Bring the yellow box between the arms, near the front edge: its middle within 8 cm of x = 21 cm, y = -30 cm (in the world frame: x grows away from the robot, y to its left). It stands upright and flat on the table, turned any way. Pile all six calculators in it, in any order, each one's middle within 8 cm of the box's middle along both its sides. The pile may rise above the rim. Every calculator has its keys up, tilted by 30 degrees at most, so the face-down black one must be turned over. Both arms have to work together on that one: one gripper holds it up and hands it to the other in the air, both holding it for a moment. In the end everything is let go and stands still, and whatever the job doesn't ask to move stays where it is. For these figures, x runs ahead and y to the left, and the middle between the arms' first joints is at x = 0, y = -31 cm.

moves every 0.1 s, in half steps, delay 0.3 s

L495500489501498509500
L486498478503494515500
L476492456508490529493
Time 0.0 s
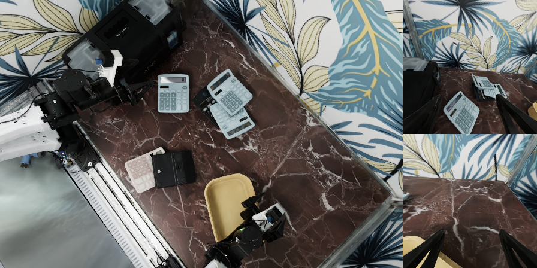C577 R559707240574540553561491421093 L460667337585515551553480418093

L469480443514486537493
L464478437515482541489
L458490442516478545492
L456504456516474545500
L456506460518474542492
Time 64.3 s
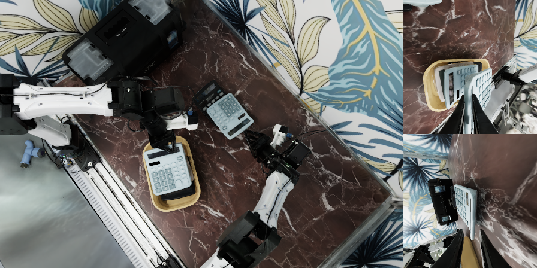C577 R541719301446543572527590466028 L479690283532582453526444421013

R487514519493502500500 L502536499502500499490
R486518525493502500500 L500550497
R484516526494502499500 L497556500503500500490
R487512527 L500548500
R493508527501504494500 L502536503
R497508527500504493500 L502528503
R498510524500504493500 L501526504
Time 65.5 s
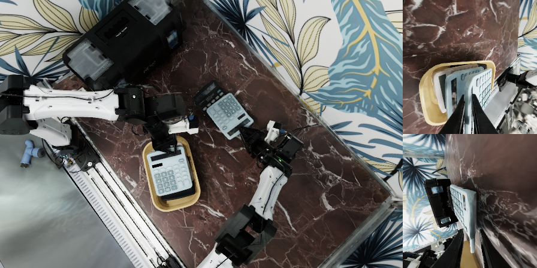C577 R537722306445544571524590463028 L480698282533582453524444421013

R498510511498502494493 L495520504503500500514
R500510510498502494493 L494518505
R501506509499502496474 L492518503504500502508
R501504509499502496478 L491516504
R502502506499502496489 L489516505502500503505
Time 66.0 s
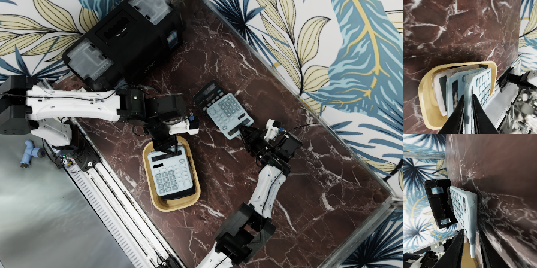C577 R537723307445544571524590464023 L480700282534581453524444421019

R502502506499502496489 L487516507504498505507
R504502505499502496489 L489514505502498503505
R502502503 L490512507
R504502502 L490512507
R504502502 L492510506
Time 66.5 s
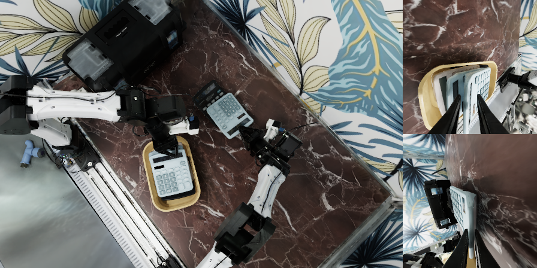C577 R537723307445544571524590463011 L480701282534581453523444420029

R504502502 L494508505
L498502504
L501500504
hold
hold
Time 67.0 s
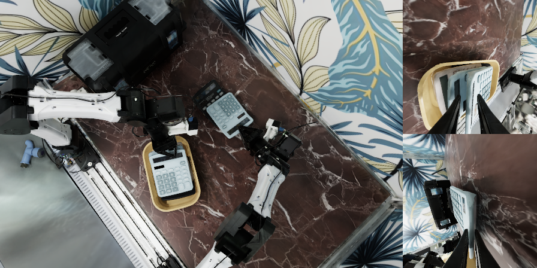C577 R536723308446544571525590463011 L479702282532582453524445420029

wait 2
R502478499 L493484507
R502454499 L486470515
R494430482506504505490 L486462528
R486408463513506511490 L487458537501498502500
R481398457518508514490 L495460534
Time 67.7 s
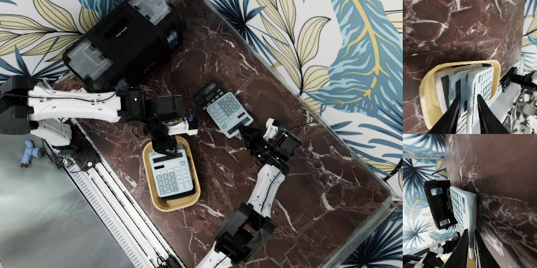C577 R537723308446545571525589463011 L479702282533582454524445420029

R474384454523508515490 L502470543498496501500
R470376455528508514490 L508482556498494504500
R464372447528506514490 L518490569496492505500
R475386466528502512490 L515498548495496506500
R470390465526502508490 L517506547489496505500
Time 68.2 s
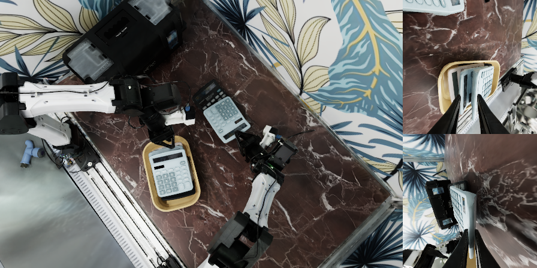C577 R532719301449545574520589459011 L478697290534583457526447419029

R458396456523502508490 L517508552485496503500
R443400438517502510490 L529506571484492502500
R460406458517500507490 L522504551486494501500
R460408462517500503490 L523506545483496500500
R451418456513502501490 L524508547480496500500
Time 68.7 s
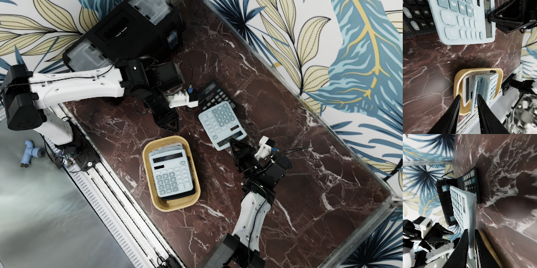C577 R525709292454540579513591461011 L481697303536583458532446422029

R433426438507502503490 L534512564477492499500
R446430455510500503490 L525512551481494501500
R448432459510500500490 L523514545478494501500
R446442453506502501490 L526516546477494499500
R432446436501504502490 L533522560474492499500
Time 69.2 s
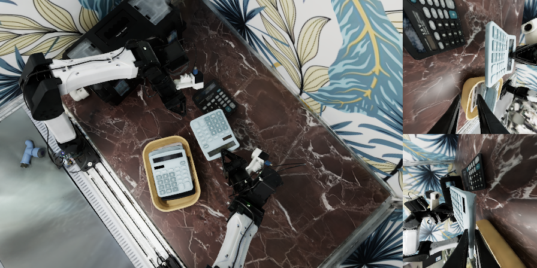C577 R518701283458540581511591461011 L486699315540580455536442427029

R446448453 L521520546478492501500
R445452451503502500490 L520524545478494501500
R441464446500504503490 L523524542477494499500
R425470431495506504490 L532532558476492498500
R441468446 L520530545480492500500
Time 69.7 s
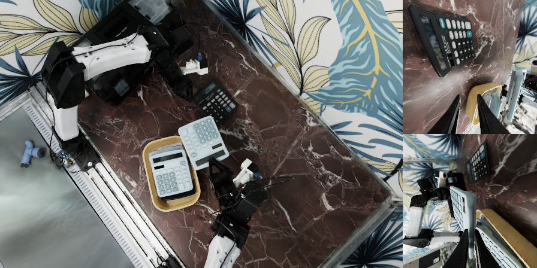C577 R508693275463542583513591460011 L491704328543576451541435435029

R448472449500504503490 L514532539478492501500
R446484443497506502490 L519530536480494500500
R430492430492508503490 L527534547479492498500
R444486447495504504490 L516532535482492498500
R455492451498506504490 L508528524481494501500
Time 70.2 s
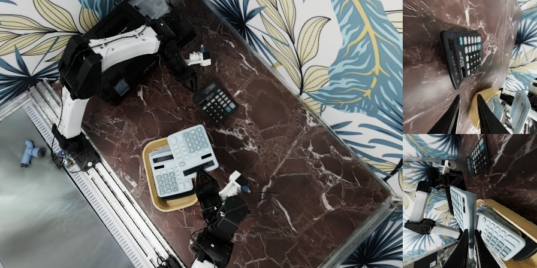C577 R499689265469546583515589457011 L496709338547572448543431442029

R463506455496508505490 L506520515483496500500
R458514449496508505490 L512518513484496499500
R458504456499506506490 L508522514484496502500
R472498468502506506490 L504520512484496502500
R480500475502506506490 L503514508486496501500
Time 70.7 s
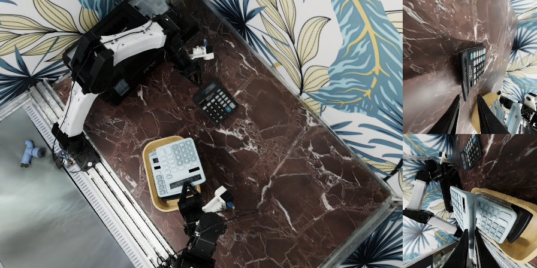C577 R488690256474551582515586452011 L500713346550569447544428446029

R484504477503504508490 L498510501487498502500
R482504478503504508490 L498508497487498502500
R482500481505502506490 L498508497487498502500
R480496482507500507490 L498510497487498502500
R483496483507500507490 L498510497490498503500
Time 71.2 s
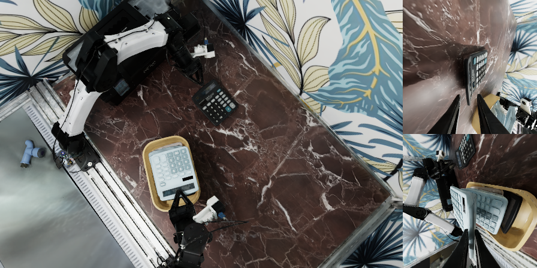C577 R484692250478553582514585449011 L501715348551568447544427448029

R484498485507500507490 L499506498494498502500
R486494491507498507490
R488492494506498508490
R490488497507498507490
R488488497507496507490
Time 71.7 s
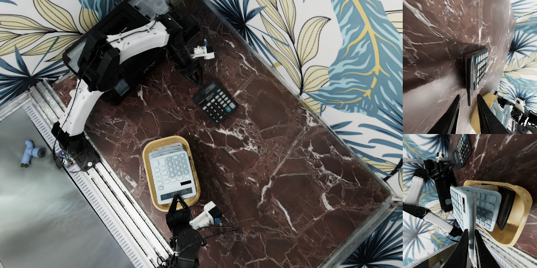C577 R482694248481553583513585449011 L500716347550566444545425452029

R488488497507494507490
R488486497507494507490
R489488498506496505490
R490490500506496505490
R496494501
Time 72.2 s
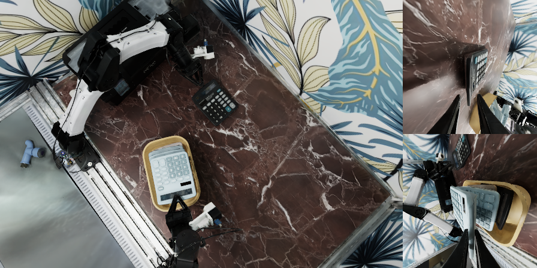C577 R482694247481553583512585449011 L500716347551566444545424452029

R497496502
R498492504
R500492503
R502496503
R504498502
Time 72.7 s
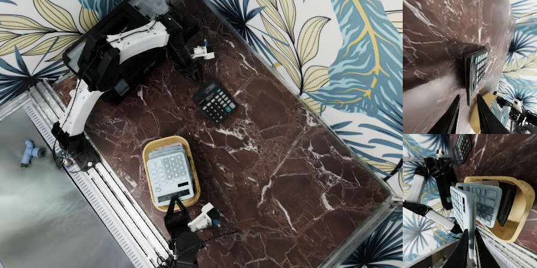C577 R481694247478551583511586450011 L500716347551566444545424453029

hold
hold
hold
hold
R501518494504500502490 L507508493
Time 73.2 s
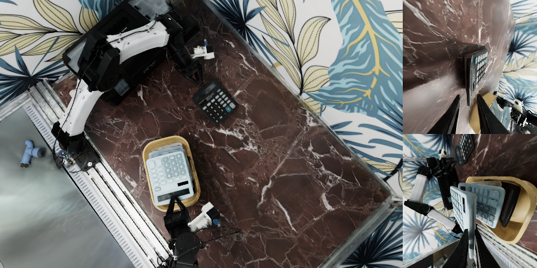C577 R481693247478549584511587452011 L500716347551566444545424453029

R505536489508500504490 L513516488
R507550485512500506490 L519522482
R506546488517500507490 L516528478
R502524499518498504490 L516534471
R500510503515498504490 L514536472
R499506506510498503490 L512532479
R499506506507498503490 L508528484
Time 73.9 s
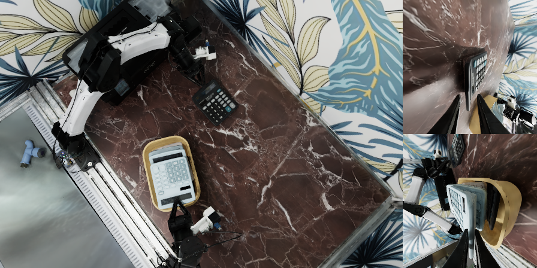C577 R482703244477546586508589455011 L503717347552565445545424452029

R499504506 L503524490
R500504503 L500524490
R500504500500500500514 L497524490499500506492
L497524490499500506492
R500502500498500501508 L495524489497500507473
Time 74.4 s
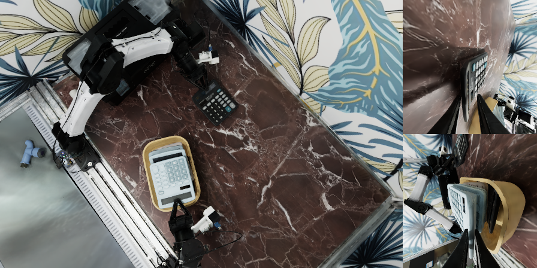C577 R482705245476541588508591460011 L505719344552565445544424452029

R500508497 L495522489496502505477
R500508497496502501504 L495520489496502505491
R500506497496502501505 L495520489498502504491
R504500482 L495518489498502504491
R511494467 L495518489
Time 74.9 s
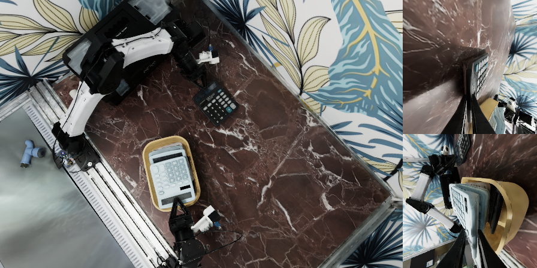C577 R482704245475539589508592462022 L506720344552566446545425452009

R517488455496504501500 L494490492
R519492452493502500500 L493464493
R525500462492506499519 L487438482500502507491
R530500476493510497519 L483414473502504506491
R532496487496512495511 L482396468
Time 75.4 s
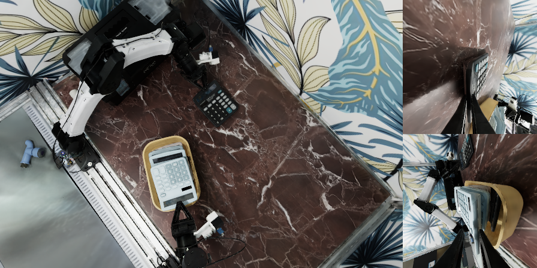C577 R485700241480536591506593465026 L506720344552565445544424453009

R541490492500518493520 L477376462504504499491
R550484494503522490519 L480362458505506494491
R556478496505524489510 L476358453506506491491
R545482497503518490500 L479386464504504492491
R543480498505518489511 L474398457503506493491
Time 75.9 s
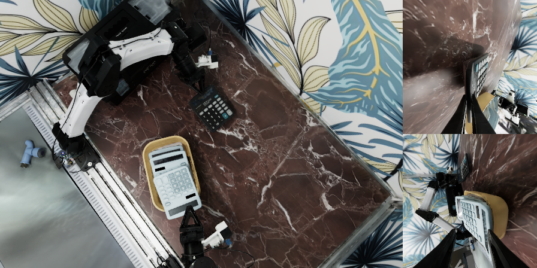C577 R493700238490537592503593463059 L502713337545568442549427452009

R546476502506518488511 L469404453503508493491
R556472502508524487506 L462398444504508495491
R546476502506518488500 L470404452504508492491
R538478502505516489500 L470402448505510489491
R533480501504514492500 L465408444503512488491
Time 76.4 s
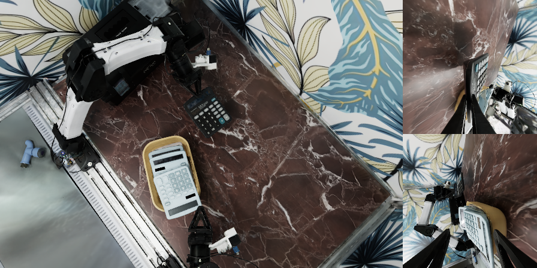C577 R501699237504535594501594465074 L498701329541569441548429449009

R533480501504516492500 L455412434503514490491
R528482502503512493500 L464420447505510489491
R521484502502510496500 L463422443505512486491
R516488501502506496500 L458430439505514486491
R511486502502504496500 L451432429505518489491
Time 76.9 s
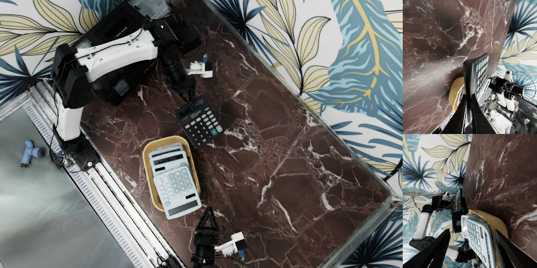C577 R507697237513532594502594467074 L493692320536570439546429446009

R508486501 L462436444503514488491
R507488500 L462442441505516486491
R506490501 L457452437506516488491
R506492501 L449456426509520489491
L463454443508516487491
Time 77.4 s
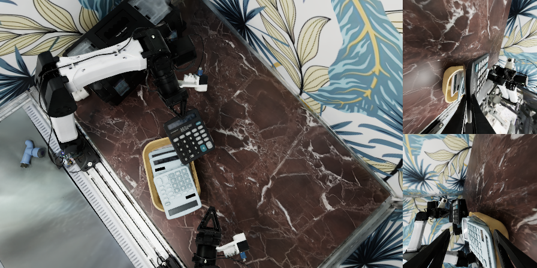C577 R509696237516531594502595468074 L486685306529571436539430440009

L467456445508516487491
L472464451508514487491
L470472452507514490491
L476470456508512487491
L483466466507510485491
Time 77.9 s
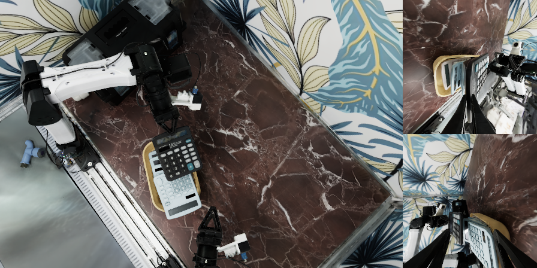C577 R509695237517531594503595468074 L480683294522573436532432434009

L485466476506506488491
L490466480506504488491
L492470481505502489491
L490470483503502490491
L491468484502502489491
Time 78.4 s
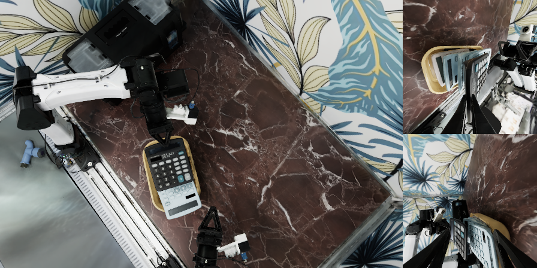C577 R509695237517531594503595468074 L475684285514577437526436428009

L492466486502502489491
L492466486502502489491
L495466489502500489491
L496466495501498487491
L496466498501498487491
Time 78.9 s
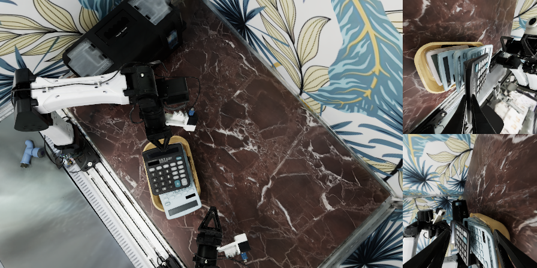C577 R509695237517531594503595468074 L473685282511578439524438425009

L497464500501498487491
L499464498499498488491
L499464498498498487491
L502466499499498488491
L502476499499498491491
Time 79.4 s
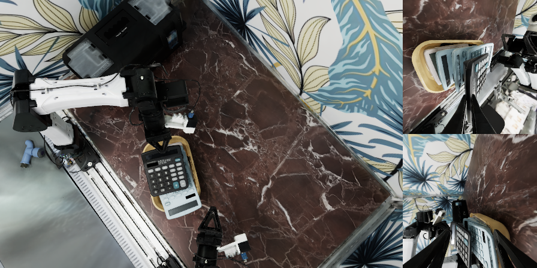C577 R509695237517531594503595468074 L472685281510579440524439424009

L503488498
L504494499
L504496499
L504496499
L503496498
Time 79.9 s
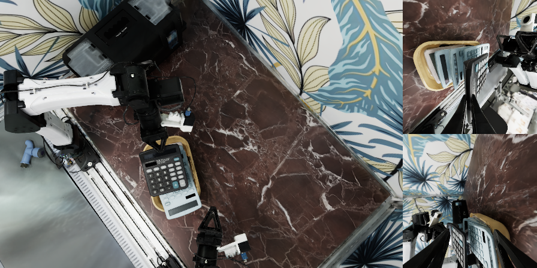C577 R509695237517531594503595468074 L472681281514579440522439424009

L503496498
L504498499
hold
hold
hold
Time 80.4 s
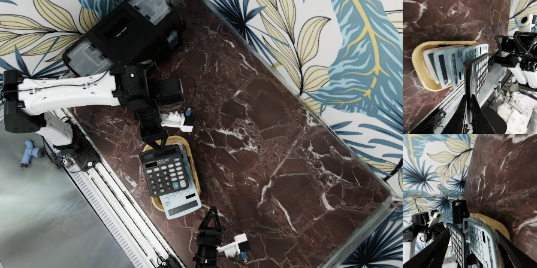C577 R509695237517531594503595468074 L472681281515578440521438425009

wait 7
L506520501494500499491
L510538500489500495491
L512556499485500493491
L511566502485500493491
L512554503490500493491
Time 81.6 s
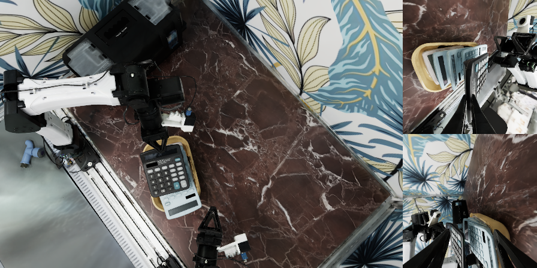C577 R509695237517531594503595468074 L473681280516577439520437425009

L514540502493502490491
L508528501496502491491
L503526500498502494491
L498522501
L497518502
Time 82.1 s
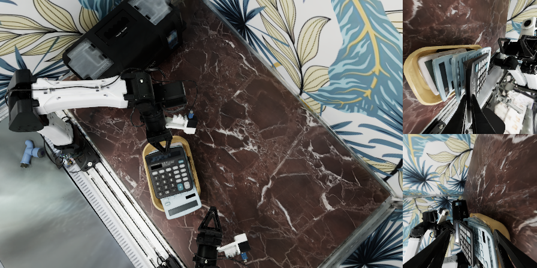C577 R509695237517531594503595468074 L475690280518573434520432430009

L495516504497500500514
L493516500
L491514501498502501510
L491516504
L491516504502502503505
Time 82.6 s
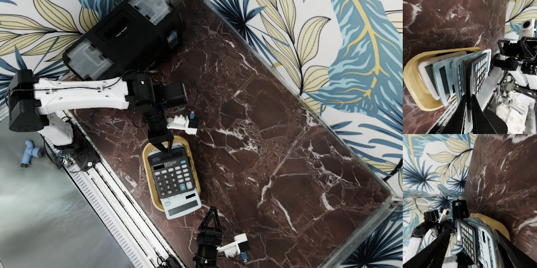C577 R509695237517531594503595468074 L476692280520572433518431430016

L491514504502500503506
L491498514
L489484525
L488470538
L490460544
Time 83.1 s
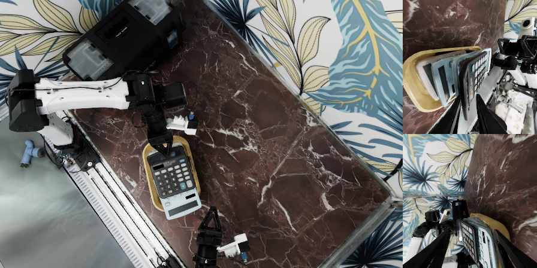C577 R509695237517531594503595468074 L475692280519571432518430431026

L496472560509492499518
L496490572512486499518
L495500561513486501509
L498504568516484498520
L499504574519484499520
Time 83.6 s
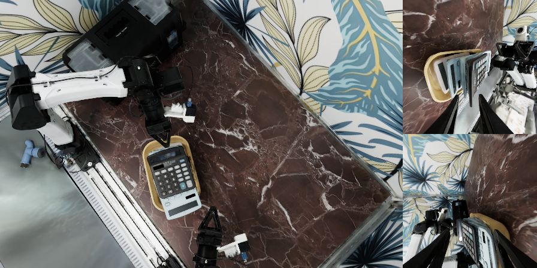C577 R509695237517531594503595468074 L475688289523572434519430431039

L500506586522480496511
L502506585522480496512
L505504575521484495511
L506502563519488496506
L506500553516490495500
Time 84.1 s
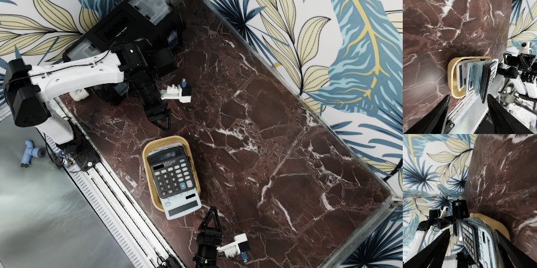C577 R509695237517531594503595468074 L474690303531575442529434430066

L506500543515492497500
L507498537515492497500
L506498533513494498500
L505498531512494499500
L503498532512494499500
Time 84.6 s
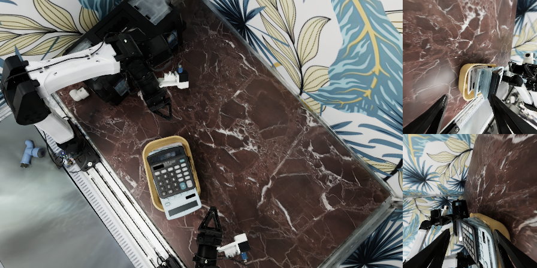C577 R509695237517531594503595468074 L474691313538578450533438429074

L503498532512492499500
L506498533512494499500
L506498525510494500500
L504498519508496501500
L506498515508498501500
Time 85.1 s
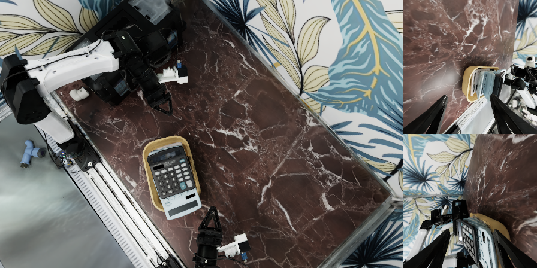C577 R509695237517531594503595468074 L474691317540579453535440428074

L505496514508498501500
L505496514507498500500
L505496514507498500500
L505496511507498500500
L504496509
L502498506
